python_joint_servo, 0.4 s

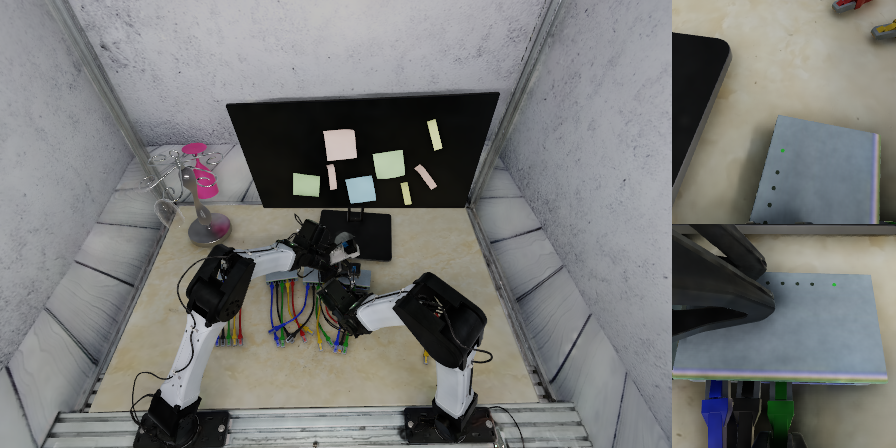R joints 46 106 47 1 35 43, 334 -99 21, 71 -10 -69, -14 -99 1, 6. L joints -34 136 94 -9 39 38, 415 -91 38, 7 -80 -60, -100 -8 -2, 14. Camera -146 -47 877, 67 -1 -74, -1 -100 -1
right.servo_j([0.811, 1.858, 0.812, 0.013, 0.618, 0.759])
right.gripper.move(0.006)
left.servo_j([-0.587, 2.365, 1.646, -0.158, 0.684, 0.656])
left.gripper.move(0.014)

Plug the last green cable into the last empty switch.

right.servo_j([0.810, 1.856, 0.806, 0.025, 0.618, 0.757])
right.gripper.move(0.019)
left.servo_j([-0.591, 2.373, 1.645, -0.182, 0.671, 0.649])
